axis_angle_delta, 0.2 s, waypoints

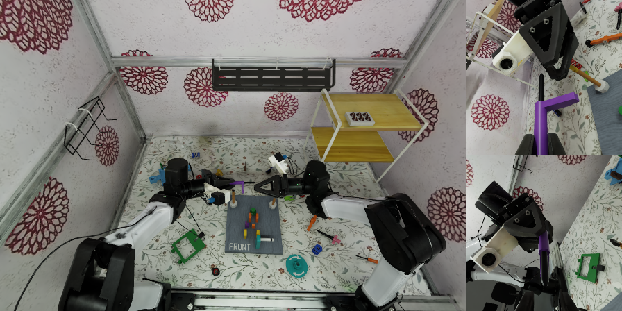R 309 4 216, -4 100 -3, 38 -1 -92, 23. L 320 97 224, 32 -92 -22, -59 -1 -80, 10. Camera -74 76 833, 65 2 -76, 2 -100 -1

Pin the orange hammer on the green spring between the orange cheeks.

right position: 0.1 -3.7 -3.0; rotation: -0.74 0.48 -0.47 18.0; gripper: 2.8
left position: -1.0 1.8 2.9; rotation: 0.13 0.75 0.65 11.7; gripper: 0.0
